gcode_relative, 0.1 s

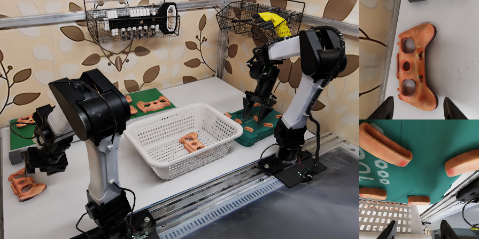R 158 -276 103, -13 45 -88, -96 -27 0, 52. L 289 444 62, 40 47 -79, 17 -88 -44, 57. Camera -474 383 634, 74 -42 -52, -49 -87 -1

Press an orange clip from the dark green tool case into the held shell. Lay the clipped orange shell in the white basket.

T2 G91 G1 X-1.2 Y-2.1 Z-0.4 A0.3 B-1.9 C3.8 S56.6
